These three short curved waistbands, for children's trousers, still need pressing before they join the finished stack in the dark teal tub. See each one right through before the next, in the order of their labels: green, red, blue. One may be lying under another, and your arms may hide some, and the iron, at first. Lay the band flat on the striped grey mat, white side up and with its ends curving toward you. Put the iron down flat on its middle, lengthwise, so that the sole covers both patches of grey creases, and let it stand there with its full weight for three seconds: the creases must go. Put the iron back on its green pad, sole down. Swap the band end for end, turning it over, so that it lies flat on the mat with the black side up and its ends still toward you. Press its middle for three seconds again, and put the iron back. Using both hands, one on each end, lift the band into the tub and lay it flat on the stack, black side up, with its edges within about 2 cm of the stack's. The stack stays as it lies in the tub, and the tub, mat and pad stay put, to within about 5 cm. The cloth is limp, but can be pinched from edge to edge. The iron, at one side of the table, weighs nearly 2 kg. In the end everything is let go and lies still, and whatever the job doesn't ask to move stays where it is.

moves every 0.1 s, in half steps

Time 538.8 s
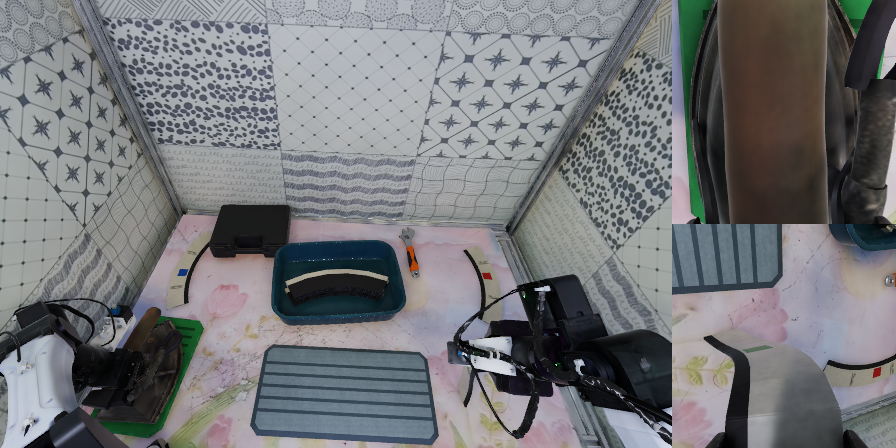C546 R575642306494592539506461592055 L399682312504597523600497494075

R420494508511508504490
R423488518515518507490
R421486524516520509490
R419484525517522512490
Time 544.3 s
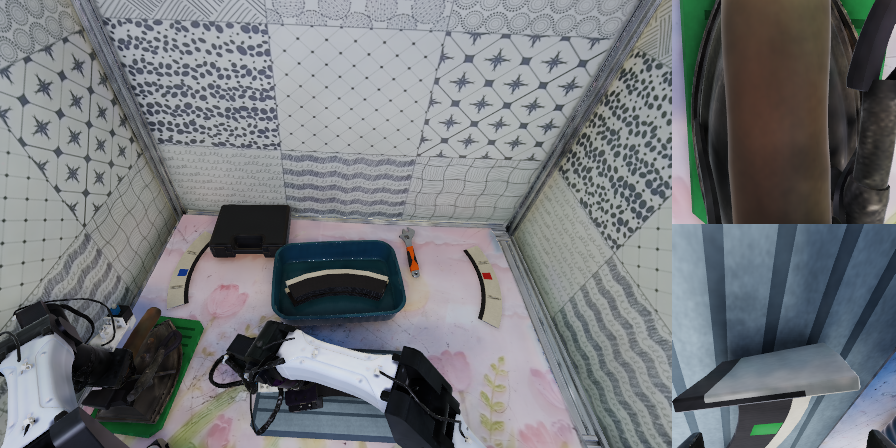C546 R497692312533592521488482598078 L399682312504597523600497494033

R495442494505500506500 L500500500501500498468
R494440494505500506500 L502500501500500500468
R522444490500504513500
R551448485497508518500
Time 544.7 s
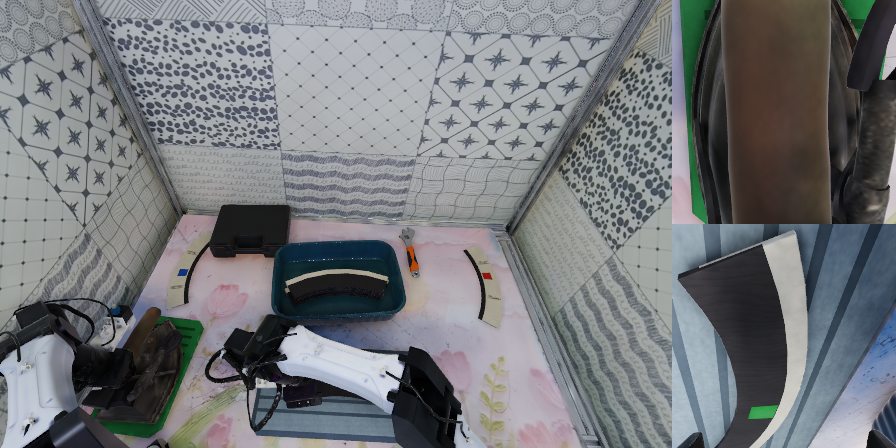C546 R498687311532592520490482598078 L399682312504597523600497494033

R576456484497512529500
R573456494501514542500
R568468503505516550500
R557480505506514554500
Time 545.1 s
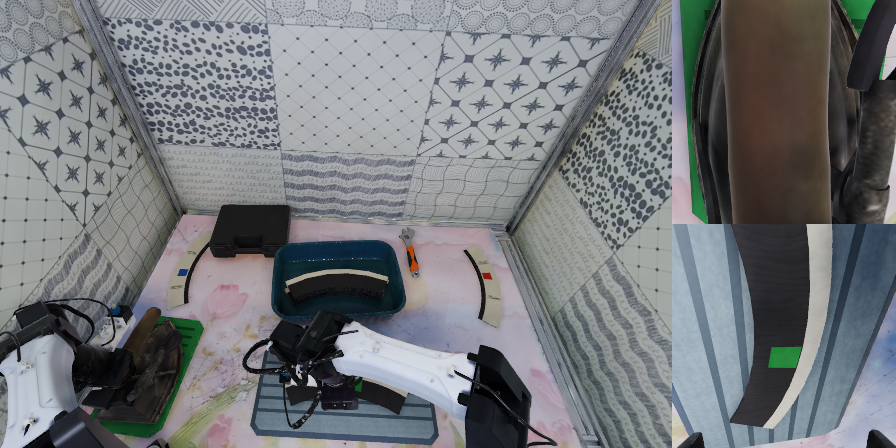C546 R515682309522596516502483599078 L399682312504597523600497494033

R551488503506512554500
R549488505506510554500
R547486504508508555500
R549484505508508555500
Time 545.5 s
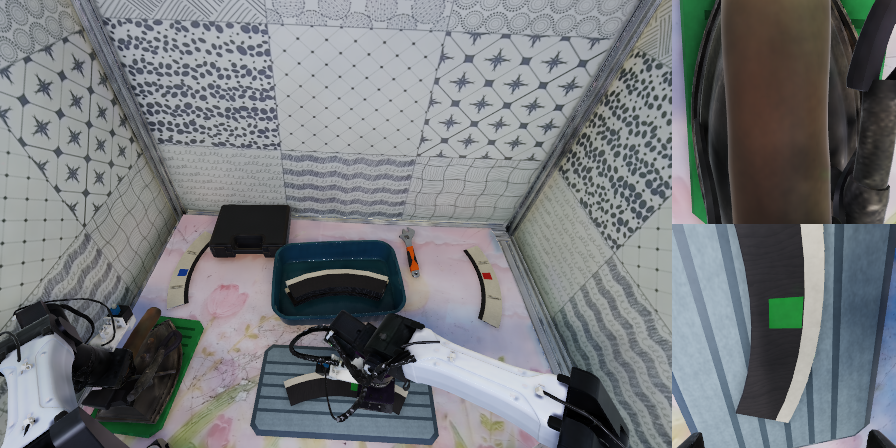C546 R530682308504599515516485598078 L399682312504597523600497494033

R549486503507506552500
R549484505507506552500
R551486503507504550500 L496478507504500501490
R552486500507504550500 L494454513509500505490
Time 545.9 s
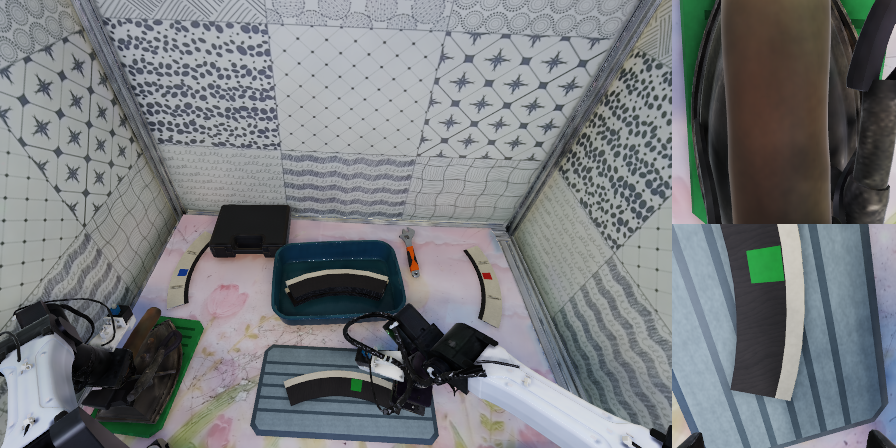C546 R543681308484598516529490595078 L399682312504597523600497494033

R549486498510502549500 L489426522515500507490
R545486497510500547500 L485398529522500511490
R526488498509494538500 L484394533523502513490
R523490499510492537500 L482404536529502515490
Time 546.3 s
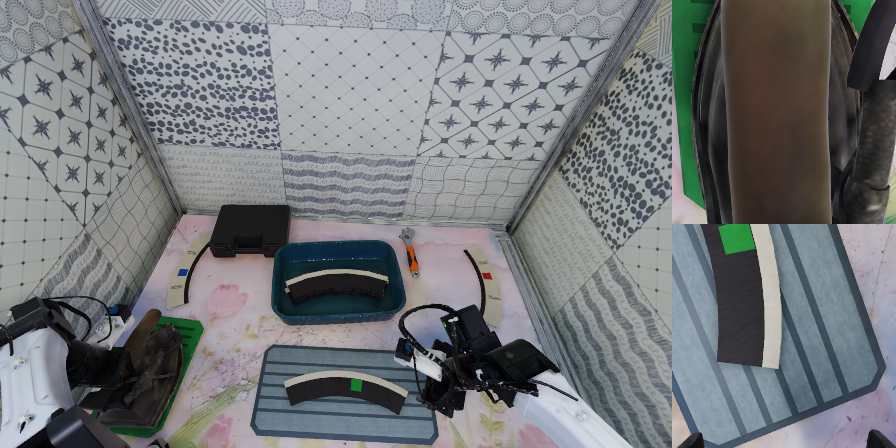C546 R555680308468593519540495591078 L400678310508598518600493495033

R522490496508490534500 L474416544532502518490
R528492492509492532500 L470424547533502521490
R511490491509488524500 L472426550533502521490
R504492489510486522500 L472426550533502521490
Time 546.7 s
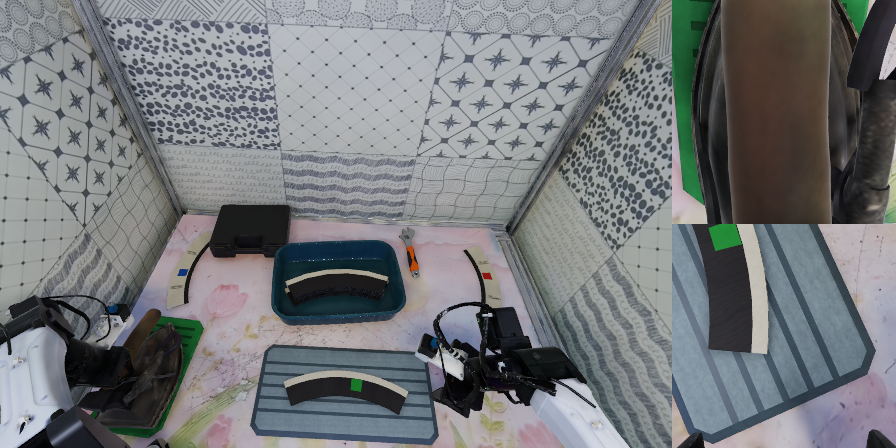C546 R561679308458588521544500590078 L400677309508598518600492495033

R501494490508488521500 L470426549533502521490
R507496492509492519500 L472430548533502521490
R507494492509492518500 L477438541530502518490
R502496492510492516500 L485454535526502512490
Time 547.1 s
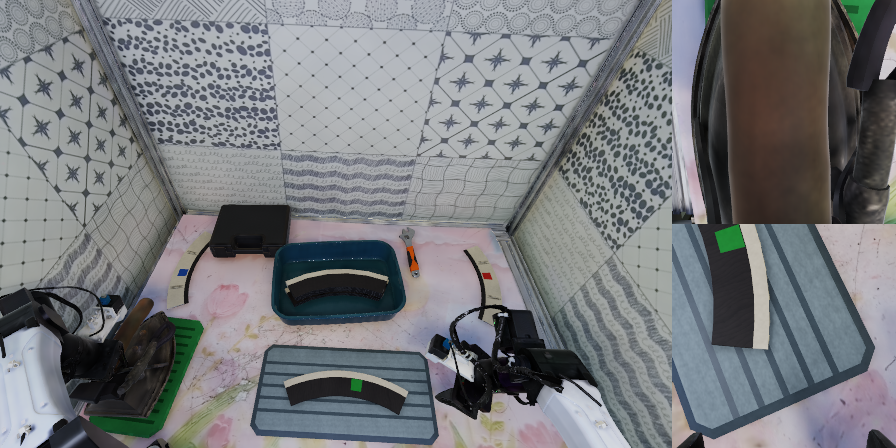C546 R564679308453586521544502590078 L398672312503597524600499495033

R502496492508492515500 L489472528518502508490
R500498492508492515500 L493488521511502504490
R502498492508492515500 L491496514508500502490
R496498492507492513500 L491498510505500504490
